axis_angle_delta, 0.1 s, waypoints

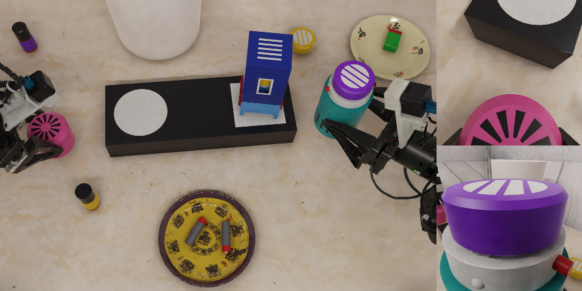R 326 -197 165, 60 80 -3, 80 -60 2, 66. L 337 263 61, 29 -57 -77, -88 -48 2, 66. Camera 3 -2 745, 41 -2 -91, -1 -100 2

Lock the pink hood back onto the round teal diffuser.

right position: -3.9 4.6 -1.8; rotation: -0.26 0.23 0.94 12.3; gripper: 2.4
left position: -2.3 -3.8 3.7; rotation: -0.23 -0.90 -0.38 0.7; gripper: 2.5
